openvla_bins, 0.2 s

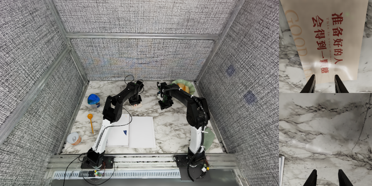R 201 126 950, -2 63 77, 93 -28 25, 34. L -36 101 1016, 1 60 80, 97 -21 15, 31. Camera 868, 2 -64 -77

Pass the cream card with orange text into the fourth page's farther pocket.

128 128 128 128 128 128 95 128 128 128 128 128 128 87
